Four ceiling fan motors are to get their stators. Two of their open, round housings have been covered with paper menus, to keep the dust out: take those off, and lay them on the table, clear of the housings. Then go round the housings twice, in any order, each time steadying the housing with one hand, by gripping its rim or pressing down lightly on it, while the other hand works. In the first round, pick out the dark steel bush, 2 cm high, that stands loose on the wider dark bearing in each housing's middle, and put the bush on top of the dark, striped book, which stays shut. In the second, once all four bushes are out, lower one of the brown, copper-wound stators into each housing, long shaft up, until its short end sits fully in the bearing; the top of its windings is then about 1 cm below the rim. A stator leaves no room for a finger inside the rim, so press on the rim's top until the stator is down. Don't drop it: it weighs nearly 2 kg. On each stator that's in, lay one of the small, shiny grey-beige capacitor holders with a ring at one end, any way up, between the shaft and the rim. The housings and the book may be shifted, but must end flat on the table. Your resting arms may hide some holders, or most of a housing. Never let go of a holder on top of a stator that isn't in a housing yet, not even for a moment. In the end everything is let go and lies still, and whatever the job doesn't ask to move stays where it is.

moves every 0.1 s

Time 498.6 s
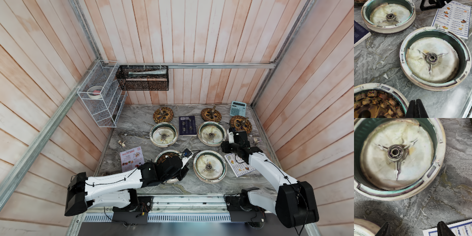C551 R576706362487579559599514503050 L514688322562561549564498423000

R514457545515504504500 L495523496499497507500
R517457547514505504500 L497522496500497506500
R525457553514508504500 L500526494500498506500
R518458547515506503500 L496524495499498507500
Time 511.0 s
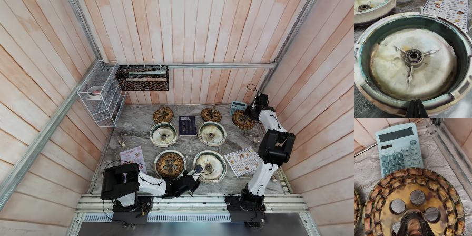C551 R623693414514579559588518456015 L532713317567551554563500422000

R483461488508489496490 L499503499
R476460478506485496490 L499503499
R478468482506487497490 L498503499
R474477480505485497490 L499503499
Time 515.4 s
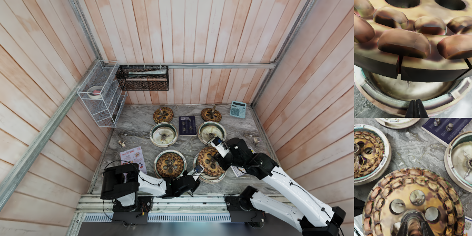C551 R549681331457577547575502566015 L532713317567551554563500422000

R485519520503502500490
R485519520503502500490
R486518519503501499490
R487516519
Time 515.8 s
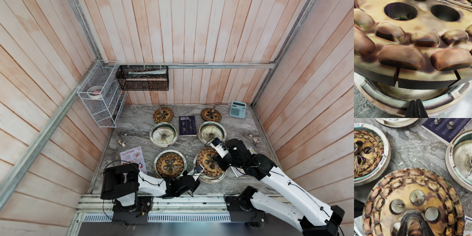C551 R549683331457577547575502566015 L532713317567551554563500422000

R487515519503501500490
R487515519503501500490
R487515519503501500490
R487515519503501499490
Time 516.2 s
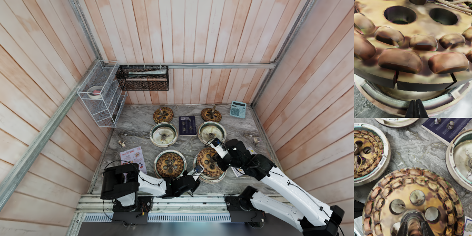C551 R548684331457576548575502566015 L532713317567551554563500422000

R487514519503501499490
R487513519503501499490
R488513519
R488513519
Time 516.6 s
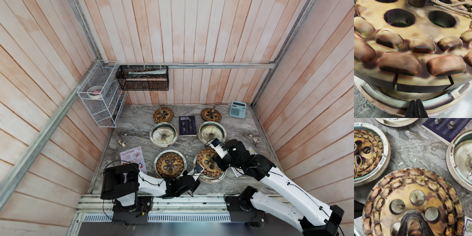C551 R548684331457576548575502566015 L532713317567551554563500422000

R488511518
R487506518503501501490
R487498517505500503490
R486489517507500506490
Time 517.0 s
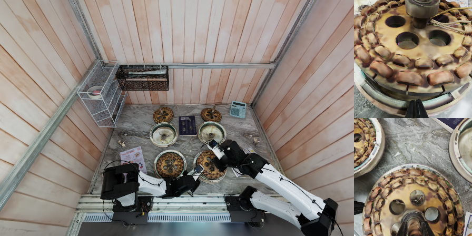C551 R549691331462582544576500565015 L532713317567551554563500422000

R486484516509500507490
R486483516509500508490
R487484515508500507490
R489485514508500507490
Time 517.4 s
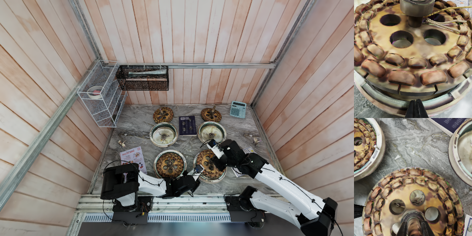C551 R548691332461581545576500565015 L532713317567551554563500422000

R489486513507500506490
R490485512507500507490
R490485512507500507490
R490489513507500506490
R490492514507500505490
R490492514506500505490
R490494514506500505490
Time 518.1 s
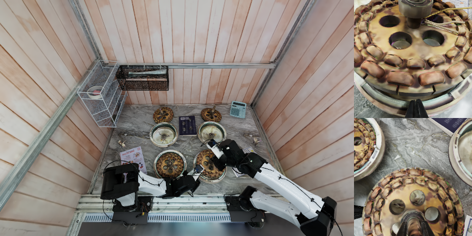C551 R548691332462581545576500565015 L532713317567551554563500422000

R491496513507500506490
R491497512507500506490
R491497511507500506490
R491494511507500506490
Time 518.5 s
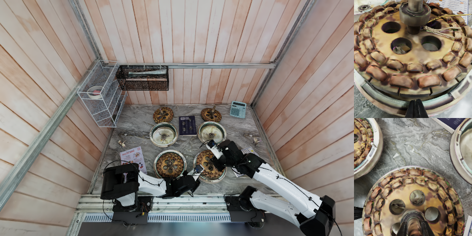C551 R548694333462582544576500565015 L532713317567551554563500422000

R491492512507500506490
R490490512508500506490
R490489512508500507490
R490489512507500506490
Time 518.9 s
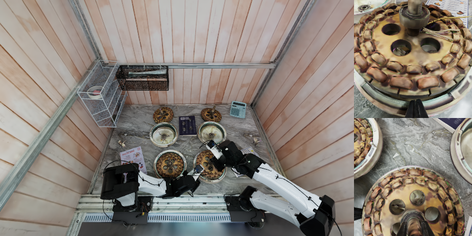C551 R548694333462581544576500565015 L532713317567551554563500422000

R491489511507500506490
R491489511507500506490
R491489511507500506490
R491489511507500506490
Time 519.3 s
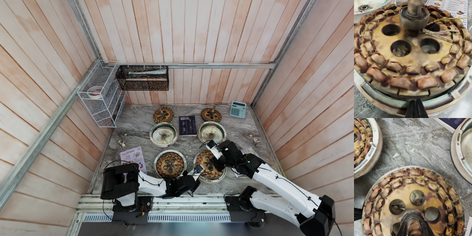C551 R548695333462581544576500565015 L532713317567551554563500422000

R491488511507500506490
R491486511507500506490
R491485512507500506490
R491485512507500506490
R491486512507500506490
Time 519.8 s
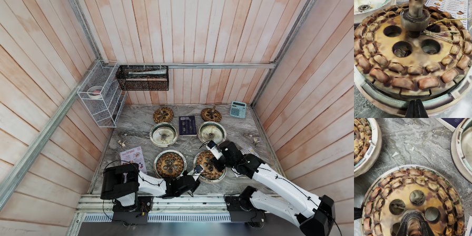C551 R548695333463582544576500565015 L532713317567551554563500422000

R490487512507500506490
R490488511507500506490
R490489511507500507490
R490491511507500507490
R490494511508500507490
R490496511507500507490
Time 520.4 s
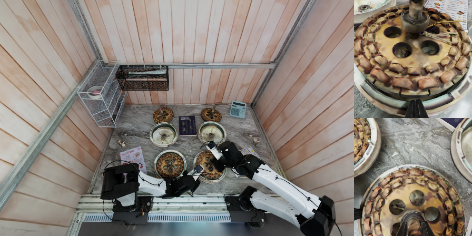C551 R548696333462581545576500565015 L532713317567551554563500422000

R490497510507500507490
R491494510507500506490
R491492510507500507490
R491490510507500507490
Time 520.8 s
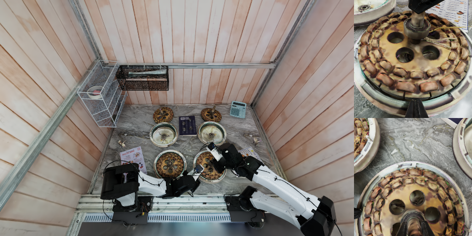C551 R548699332462581545576500565015 L532713317567551554563500422000

R491491510507500506490
R491492510507500506490
R491493510506500506490
R491494510506500506490
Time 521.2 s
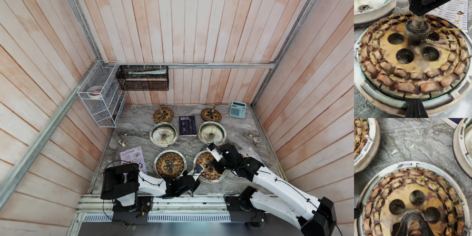C551 R548699332461580545576500565015 L532713317567551554563499422000

R491494511506500505490
R491495511506500505490
R490495511506500505490
R490497511505501504490
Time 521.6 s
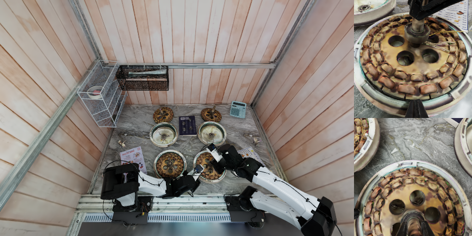C551 R548701332461580545576500565015 L532713317567551554563499422000

R490499512504501503490
R491501511503501503490
R491504511502501502490
R492504510501501502490
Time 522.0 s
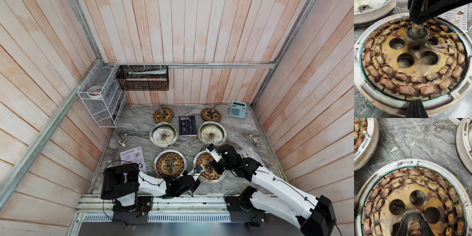C551 R548702332462581544576500565015 L532713317567551554563499422000

R492505509501501501490
R493506509500501500490
R493507508
R494505508
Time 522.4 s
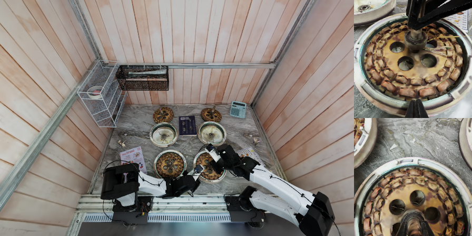C551 R548704332463583542576500565015 L532713317567551554563499422000

R494502507
R495501508
R495501508
R495501508
R494501507
R494500507
R495500507
